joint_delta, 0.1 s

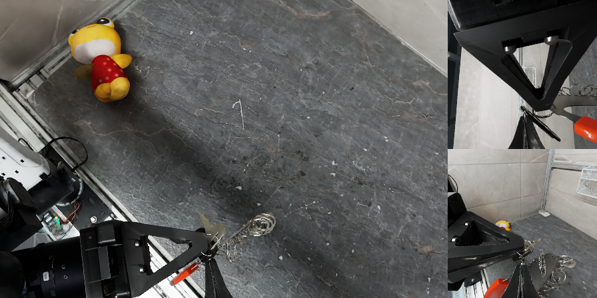R joints 78 49 57 -20 20 4, 119 -14 371, 51 84 -19, 85 -52 0, 1. L joints -96 55 51 5 -62 92, 124 21 384, 83 -55 -1, 0 1 -100, 2. Camera 145 -2 750, 19 18 -97, 70 -71 0

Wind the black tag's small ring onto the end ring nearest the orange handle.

R500501503501499499499 L516478485504528451498
